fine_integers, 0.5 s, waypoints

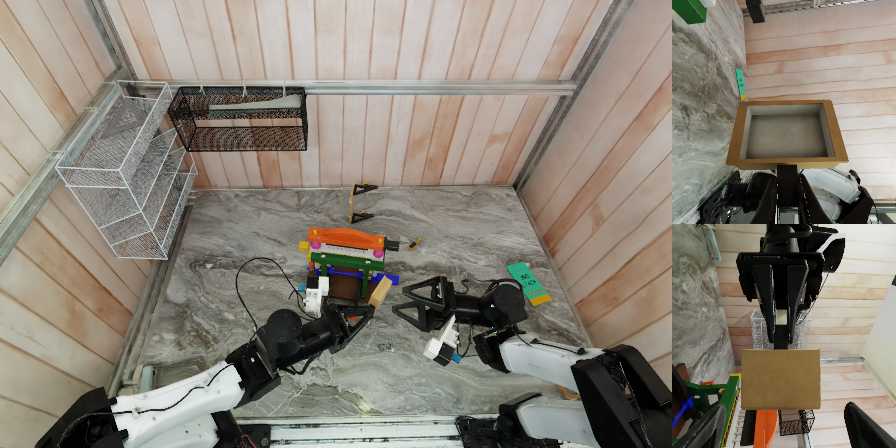R 211 -75 225, 11 99 10, -4 -10 99, 85. L 185 1 227, 43 -90 -7, -4 -10 99, 14. Camera -123 71 887, 63 -2 -78, -2 -100 0
21076,-7513,22456,816,20395,22530,8504,18503,128,22735,16264,3035,4007,1364

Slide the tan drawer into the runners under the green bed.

21086,-7507,22480,808,20389,22529,8550,22566,3106,17254,20599,2878,9664,0
